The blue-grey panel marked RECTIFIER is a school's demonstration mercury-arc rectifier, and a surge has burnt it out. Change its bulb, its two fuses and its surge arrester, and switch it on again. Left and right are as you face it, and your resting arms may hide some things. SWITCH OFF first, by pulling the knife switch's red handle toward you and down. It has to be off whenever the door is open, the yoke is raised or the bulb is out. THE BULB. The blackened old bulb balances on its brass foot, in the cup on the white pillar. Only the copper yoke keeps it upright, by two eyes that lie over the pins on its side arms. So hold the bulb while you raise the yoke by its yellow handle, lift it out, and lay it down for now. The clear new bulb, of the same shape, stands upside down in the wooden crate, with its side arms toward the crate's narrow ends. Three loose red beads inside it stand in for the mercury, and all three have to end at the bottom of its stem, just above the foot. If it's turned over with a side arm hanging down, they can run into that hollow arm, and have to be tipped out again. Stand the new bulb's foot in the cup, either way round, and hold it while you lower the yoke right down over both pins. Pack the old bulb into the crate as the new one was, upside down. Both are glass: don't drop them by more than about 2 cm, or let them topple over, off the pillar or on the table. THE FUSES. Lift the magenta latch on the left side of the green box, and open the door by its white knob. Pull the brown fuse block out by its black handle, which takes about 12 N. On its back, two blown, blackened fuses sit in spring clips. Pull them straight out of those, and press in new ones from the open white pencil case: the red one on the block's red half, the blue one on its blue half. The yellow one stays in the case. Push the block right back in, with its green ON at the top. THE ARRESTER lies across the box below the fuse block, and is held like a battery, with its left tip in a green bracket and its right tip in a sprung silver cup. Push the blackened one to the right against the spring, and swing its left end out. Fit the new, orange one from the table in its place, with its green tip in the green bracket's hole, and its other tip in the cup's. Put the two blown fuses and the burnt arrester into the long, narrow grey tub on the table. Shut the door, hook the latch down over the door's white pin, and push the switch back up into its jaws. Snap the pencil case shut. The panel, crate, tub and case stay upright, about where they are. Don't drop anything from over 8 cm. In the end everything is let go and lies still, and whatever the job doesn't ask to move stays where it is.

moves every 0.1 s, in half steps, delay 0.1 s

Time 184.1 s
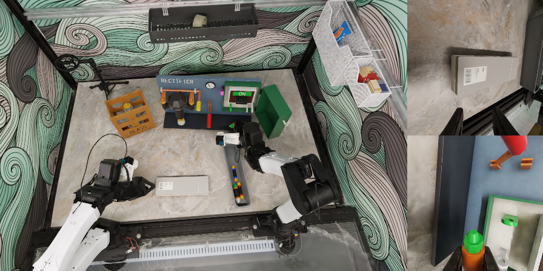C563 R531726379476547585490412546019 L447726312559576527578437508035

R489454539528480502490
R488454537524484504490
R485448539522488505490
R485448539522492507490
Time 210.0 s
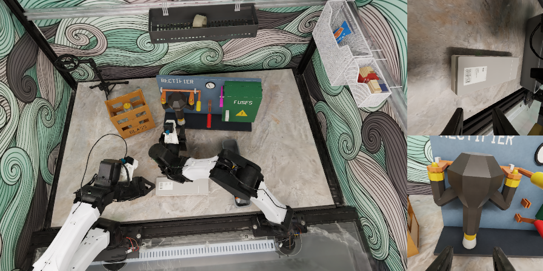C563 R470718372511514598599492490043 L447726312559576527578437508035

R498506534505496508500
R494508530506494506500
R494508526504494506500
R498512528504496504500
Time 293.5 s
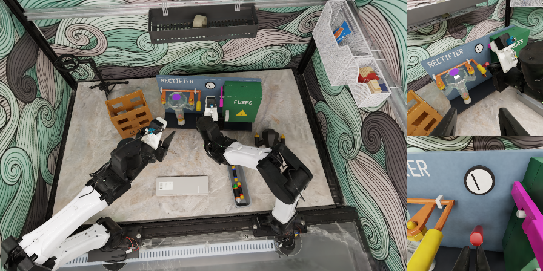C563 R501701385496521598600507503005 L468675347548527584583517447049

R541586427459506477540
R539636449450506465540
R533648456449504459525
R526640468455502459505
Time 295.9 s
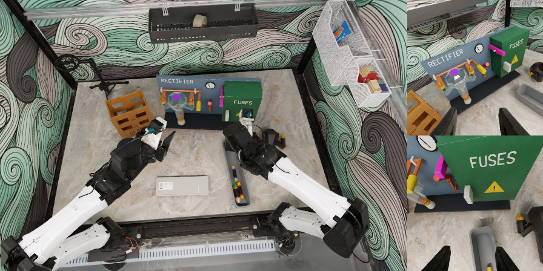C563 R527697352494566575598517493049 L468675347548527584583517447049

R568596436438488470500
R588608446432490471500
R598608450430494471500
R592618446426488473500
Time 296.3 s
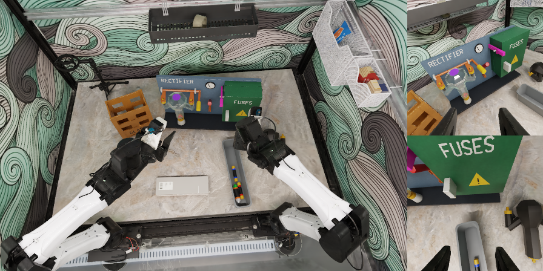C563 R535701353495574567599514491049 L468675347548527584583517447049

R584624441419484477500
R578618439421484479500
R578614435419486483500
R571606433421484487500
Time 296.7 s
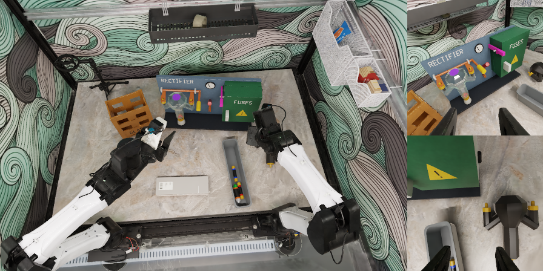C563 R548711357500585553599507489049 L468675347548527584583517447049

R567598430422486491500
R547584421430488493500
R534574416434488496500
R530568414436490498500
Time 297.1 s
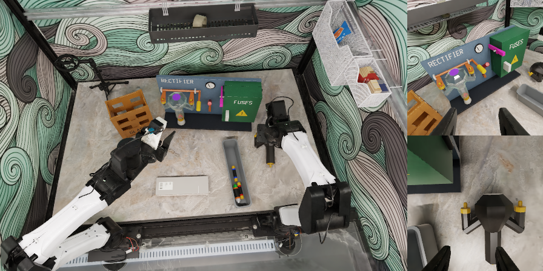C563 R558718360502591541599502490049 L468675347548527584583517447049

R530568416436492498500
R530568414436494498500
R522564411438494500500
R516558409440494500500
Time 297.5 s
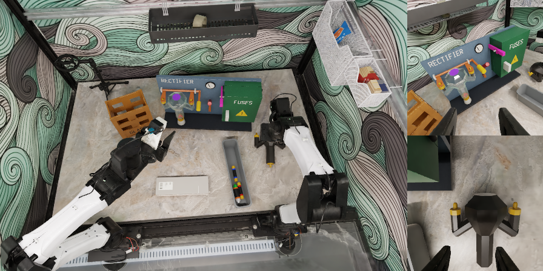C563 R562721361502594534600500492049 L468675347548527584583517447049

R516556409440496502500
R514554409440496502500
R514554409440496502500
R508552404442496502500
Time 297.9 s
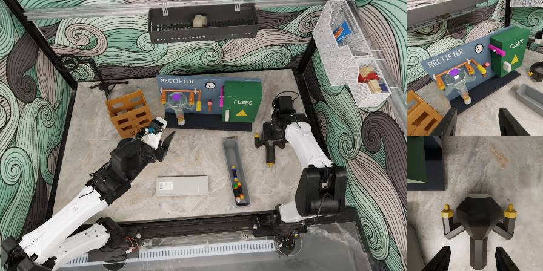C563 R565723362503595530600499492049 L468675347548527584583517447049

R503548402444496502500
R499544402446496504500
R498544404448498505500
R498544404448498505500
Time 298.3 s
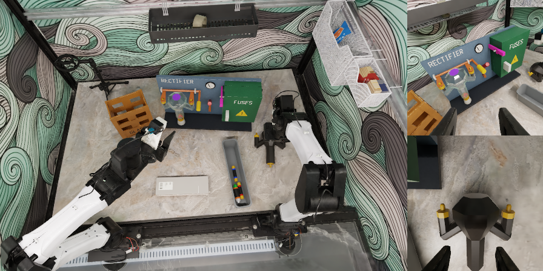C563 R566724362503596529600499493049 L468675347548527584583517447049

R498544404448498505500
R498538406450498503500
R498528414456500503500
R497516422464500502500
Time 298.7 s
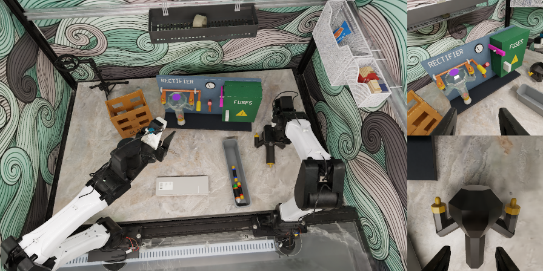C563 R566728359502598521600499494049 L468675347548527584583517447049

R499512432468500500500
R500508442474500500500
R501506452478500501500
R501506460482500499500
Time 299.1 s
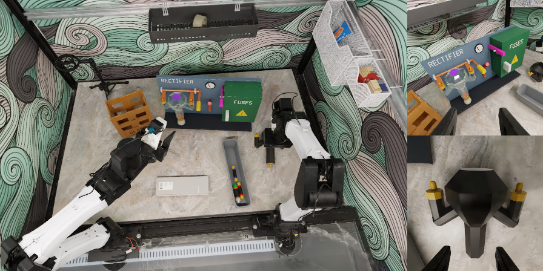C563 R566729354501599513600499494049 L468675347548527584583517447049

R500504470486500499500
R499502480490500499500
R501502488
R500500496
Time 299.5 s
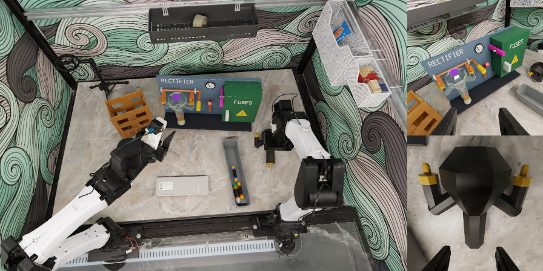C563 R566729350501600506600499494049 L468675347548527584583517447049

hold
hold
R500500504
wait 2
R502514504
R502530506
R501540508
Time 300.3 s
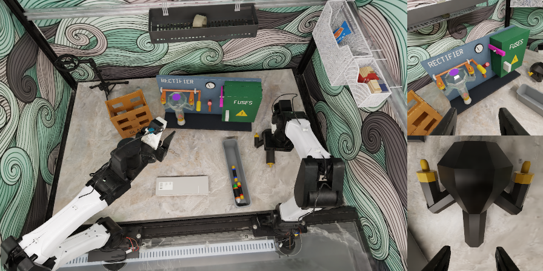C563 R566730350501600505600499494049 L468675347548527584583517447049

R502548504
R502546502
R502542504
R502536504
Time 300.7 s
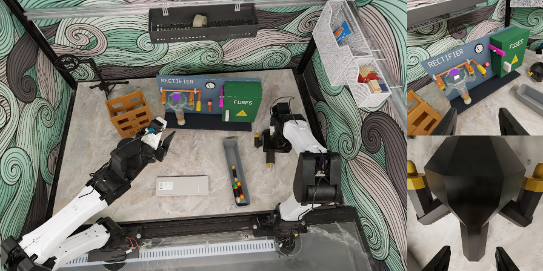C563 R566736351501600505600499494049 L468675347548527584583517447049

R502534504
R500534502
R500534500
R500526498
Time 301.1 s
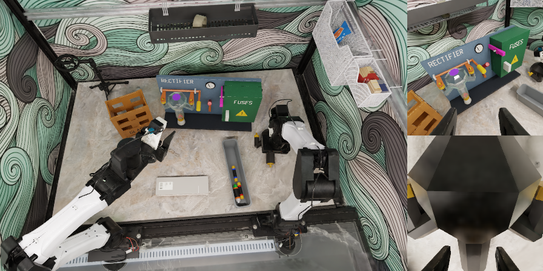C563 R566740351501600505600499494049 L468675347548527584583517447049

R502518498
R502512498
R500512496
R500510494
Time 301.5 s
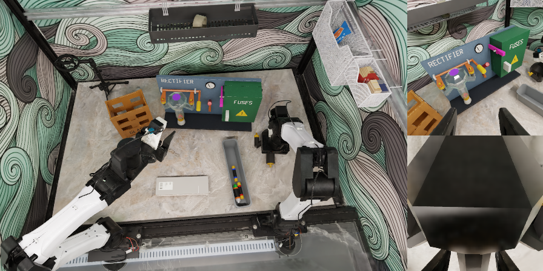C563 R566741352501600506600499494049 L468675347548527584583517447049

R501510492
R501510492498500500492
R500506496500498500492
R500502498500498500484
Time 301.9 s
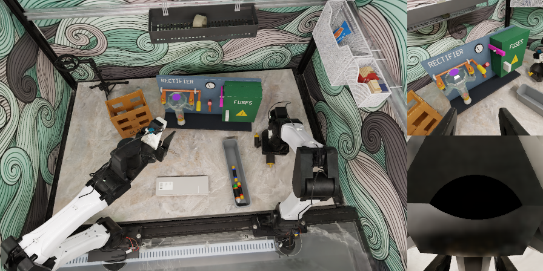C563 R566742351501600506600499494046 L468675347548527584583517447049

R500500500500498500484
R500500500500500500484
R500500500500500500484
R500500500500500500492
